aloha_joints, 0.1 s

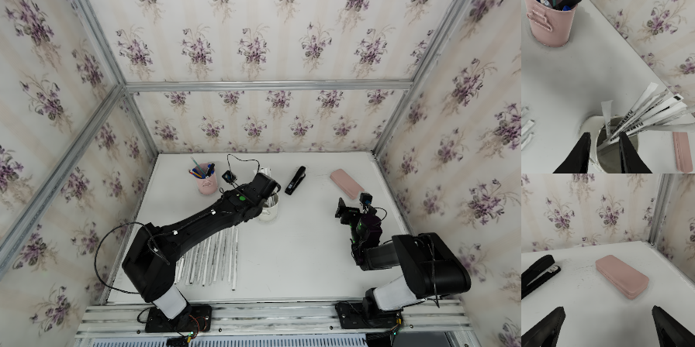R joints 3 89 12 66 11 4, 364 -314 118, 98 -13 -17, -14 -99 -4, 84. L joints -44 95 74 -31 -35 -77, 370 84 187, 76 7 -64, 48 -72 50, 27. Camera -126 51 877, 65 -1 -76, -2 -100 0
[-0.762, 1.652, 1.286, -0.541, -0.616, -1.346, 0.33, 0.051, 1.557, 0.211, 1.155, 0.193, 0.068, 1.00]

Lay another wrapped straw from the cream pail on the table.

[-0.742, 1.678, 1.287, -0.503, -0.597, -1.326, 0.33, 0.051, 1.557, 0.211, 1.155, 0.193, 0.068, 1.00]
